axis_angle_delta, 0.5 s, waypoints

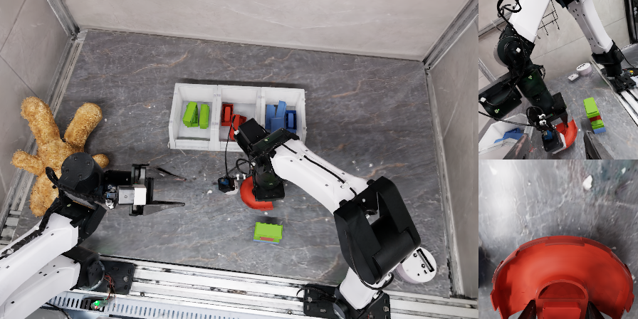R 249 -92 51, 0 -1 -100, 98 21 -1, 41. L 168 93 221, 3 -100 0, -91 -3 -42, 48. Camera -28 -41 878, 39 3 -92, 11 -99 2

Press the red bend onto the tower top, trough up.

right position: -9.3 -1.7 10.4; rotation: 0.07 -0.05 -1.00 12.5; gripper: 2.4
left position: 0.1 0.0 0.0; rotation: 0.23 0.89 -0.39 0.2; gripper: 4.8
